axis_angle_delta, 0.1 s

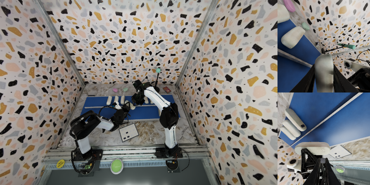R 336 -40 172, 1 36 -93, -55 -78 -31, 11. L 365 22 135, 94 -31 -13, -1 -40 92, 36. Camera -139 -40 873, 66 -4 -75, -3 -100 3

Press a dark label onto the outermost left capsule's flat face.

right position: 0.3 0.0 -1.1; rotation: -0.45 0.89 0.00 0.3; gripper: 0.6
left position: -0.1 -0.1 0.0; rotation: 0.13 0.23 -0.97 0.5; gripper: 1.9
